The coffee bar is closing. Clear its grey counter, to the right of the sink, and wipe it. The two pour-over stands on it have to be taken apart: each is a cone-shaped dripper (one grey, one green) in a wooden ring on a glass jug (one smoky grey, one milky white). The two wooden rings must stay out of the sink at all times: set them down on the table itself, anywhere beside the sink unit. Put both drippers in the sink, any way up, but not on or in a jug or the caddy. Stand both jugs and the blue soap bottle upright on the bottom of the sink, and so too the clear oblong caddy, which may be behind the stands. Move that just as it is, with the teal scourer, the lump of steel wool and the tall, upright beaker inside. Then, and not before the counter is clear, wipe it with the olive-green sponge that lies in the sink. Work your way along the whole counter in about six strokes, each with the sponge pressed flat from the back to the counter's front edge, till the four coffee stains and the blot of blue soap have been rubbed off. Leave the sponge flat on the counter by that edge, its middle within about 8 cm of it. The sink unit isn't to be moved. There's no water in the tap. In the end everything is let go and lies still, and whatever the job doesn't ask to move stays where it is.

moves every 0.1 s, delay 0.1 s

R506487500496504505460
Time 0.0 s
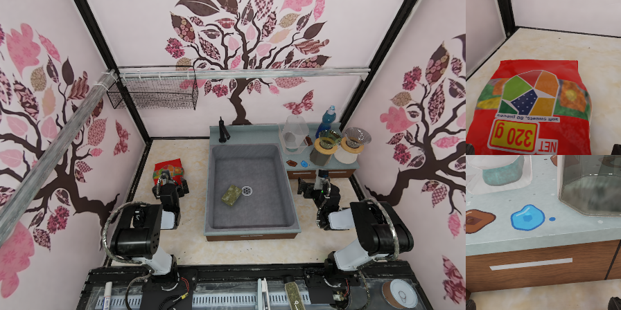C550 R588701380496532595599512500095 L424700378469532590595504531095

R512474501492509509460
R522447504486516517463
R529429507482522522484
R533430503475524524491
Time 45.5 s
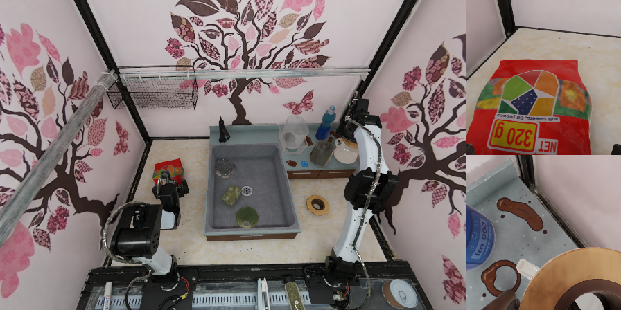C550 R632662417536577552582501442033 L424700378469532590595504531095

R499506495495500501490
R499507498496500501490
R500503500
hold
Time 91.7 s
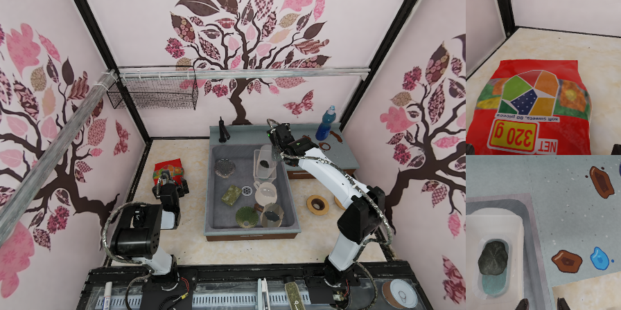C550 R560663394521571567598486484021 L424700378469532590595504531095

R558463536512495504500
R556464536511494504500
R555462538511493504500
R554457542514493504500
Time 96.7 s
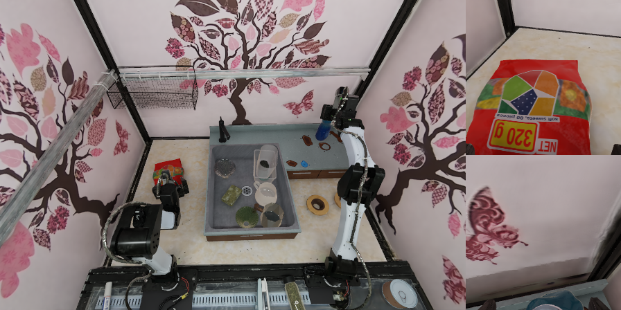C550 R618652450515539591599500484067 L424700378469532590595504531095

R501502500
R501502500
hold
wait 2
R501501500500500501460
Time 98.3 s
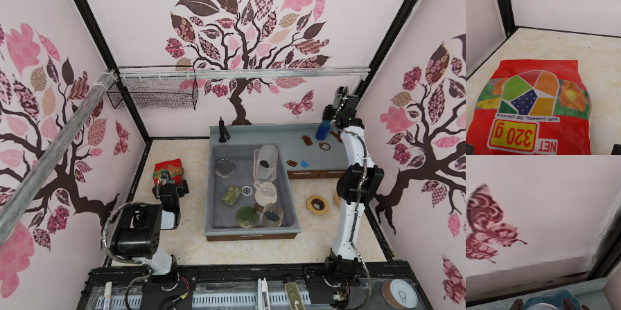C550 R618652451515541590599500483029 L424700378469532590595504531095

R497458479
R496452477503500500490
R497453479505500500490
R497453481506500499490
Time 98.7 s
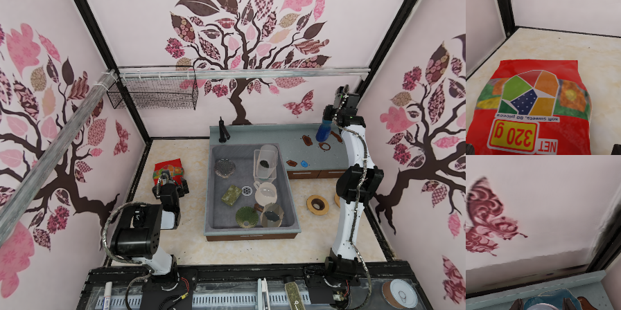C550 R617652448515545588599500484029 L424700378469532590595504531095

R498453484507500499490
R498453486508500499490
R498453487509500499490
R498453487508500499490
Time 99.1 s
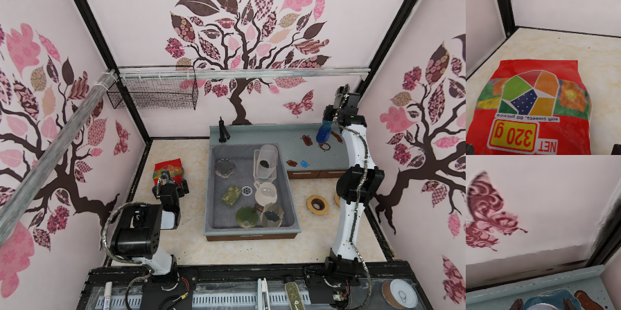C550 R617652447515547587599500484029 L424700378469532590595504531095

R498454488509500499490
R499456492510500498490
R499460496510500498490
R500473500508500499490
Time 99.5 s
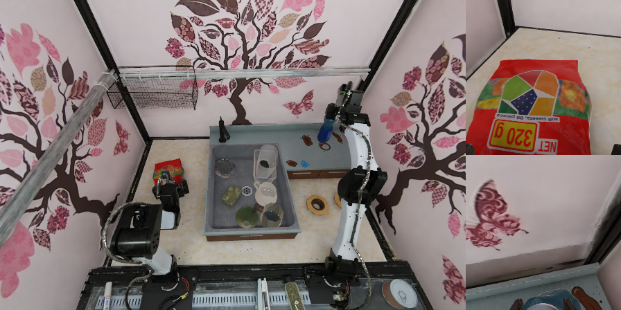C550 R617644443515544589599500484029 L424700378469532590595504531095

R501488504505500499490
R501499506
R501504505
R501505505
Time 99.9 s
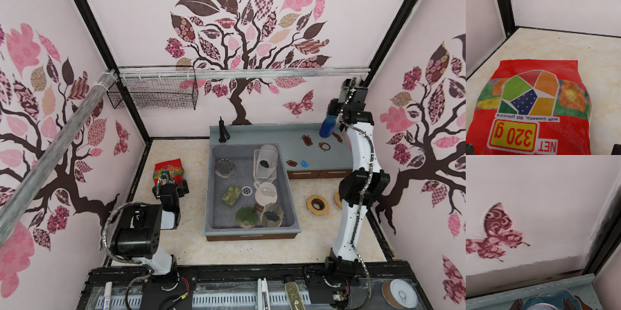C550 R617639443515540590599500484029 L424700378469532590595504531095

R501505505
R501506504
R501507504
R501510504
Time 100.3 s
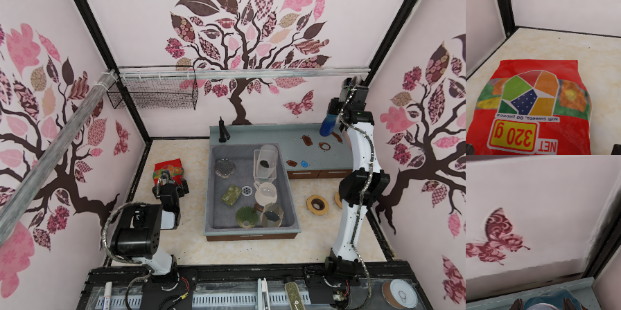C550 R617637444515538591599500484029 L424700378469532590595504531095

R500511504
R500511503
R500510502
R500507501
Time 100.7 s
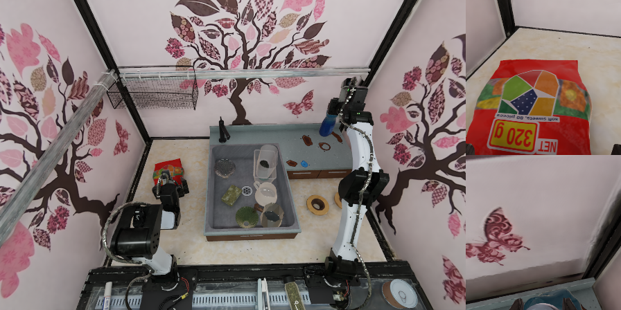C550 R617639444515539591599500484029 L424700378469532590595504531095

R500504500
R500504500
R500504500
R500504500
R500504500
R500504500
R500504500
R500504500
R500503500
R500504500
R486502497499496500490
R472499495499492500490
R452493490500487500490
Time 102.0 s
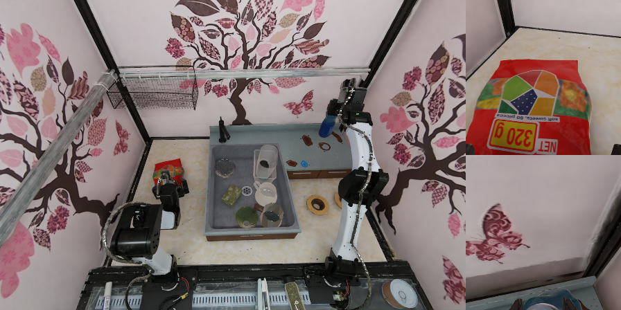C550 R616645445514543589599500484029 L424700378469532590595504531095

R435474484503483500490
R425455479507482500490
R424440476511483500490
R427440474511485500490
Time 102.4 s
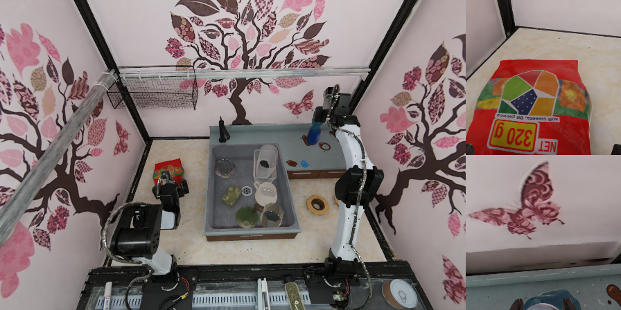C550 R596649443499548588600501501029 L424700378469532590595504531095

R432446474510487500490
R436455475508489500490
R438462475506489500490
R438464475505490500490
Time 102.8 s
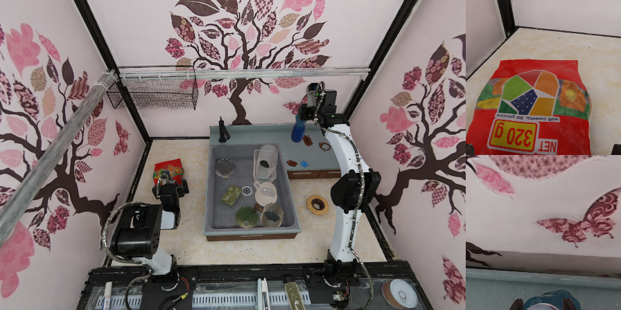C550 R573642438486544589599501515029 L424700378469532590595504531095

R439463474505491500490
R440462472505491500490
R442459471505492501490
R443458472506493502490
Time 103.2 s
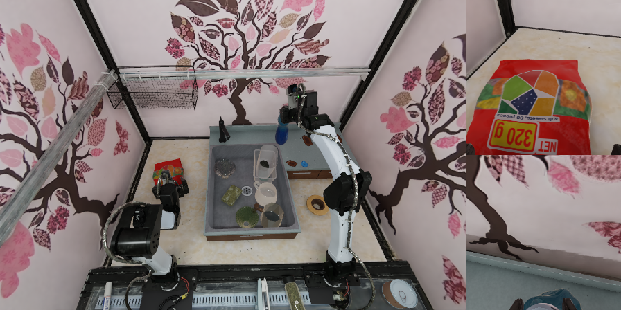C550 R551641433475544586596500528029 L424700378469532590595504531095

R444461473505493502490
R444472475504494502490
R444483477502494501490
R444501479500495500490
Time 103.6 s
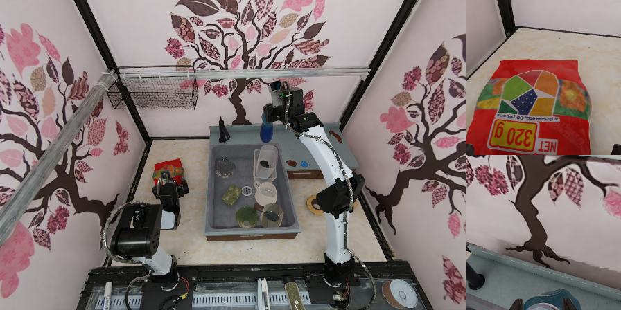C550 R530631425465538586593500538029 L424700378469532590595504531095

R445513481498496499490
R451525481498497499490
R457534482499498500490
R472544488500498501490
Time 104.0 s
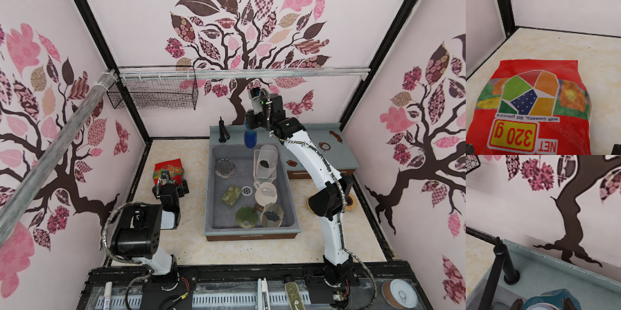C550 R511642419459543581589499546029 L424700378469532590595504531095

R487533490503498502490
R499507494509499506490
R503484498514500509490
R502474500516500510490
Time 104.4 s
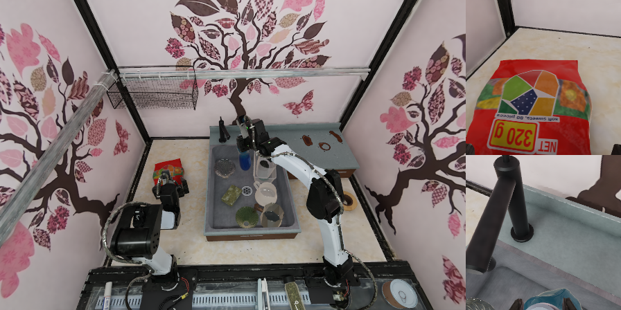C550 R507672415460554574588499548029 L424700378469532590595504531095

R502478501516500510490
R502481501513500509490
R502485501511501507490
R502481501510501506490
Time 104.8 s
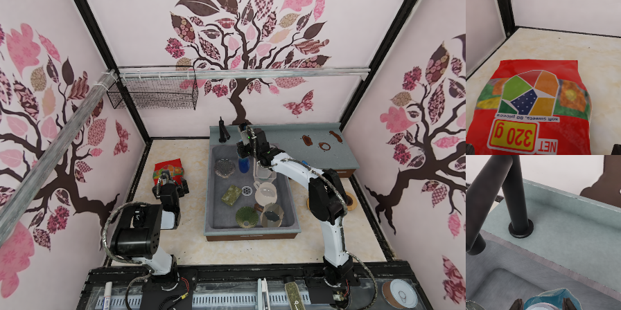C550 R506676416457546578588500548029 L424700378469532590595504531095

R503488499507501504490
R504495498505501503490
R504501497503501502490
R505500497
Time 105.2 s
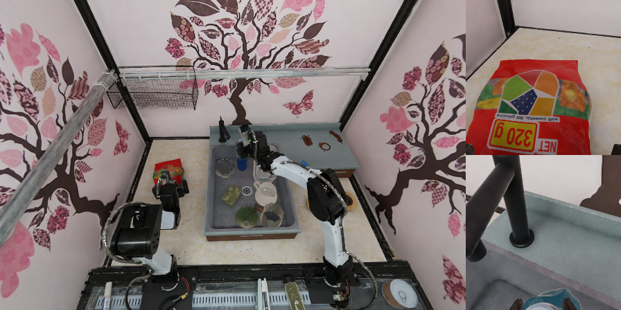C550 R506676417456539581588500548029 L424700378469532590595504531095

R505500496
R505501496
R505501496
R505501496
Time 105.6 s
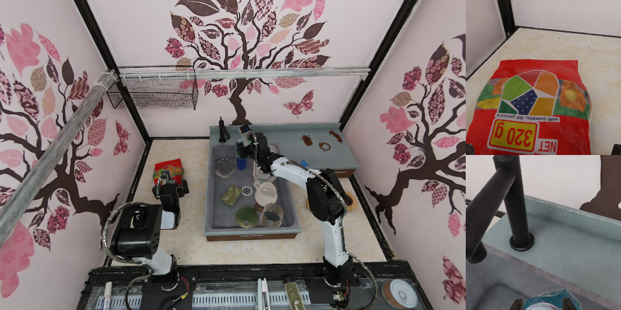C550 R506676417455537581588500548029 L424700378469532590595504531095

R505501496
R505501496
R505501496
R504501497
R504501498
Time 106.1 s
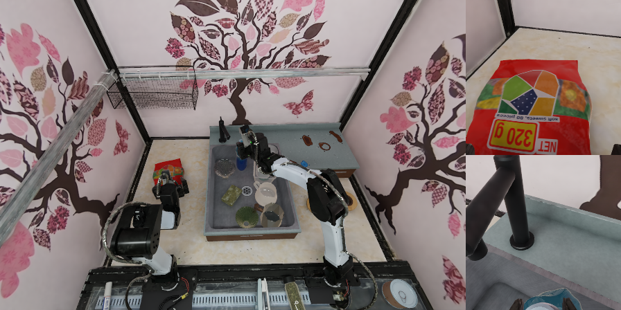C550 R506676416455538581588500548029 L424700378469532590595504531095

R503501499
R503501499
R502501499
hold
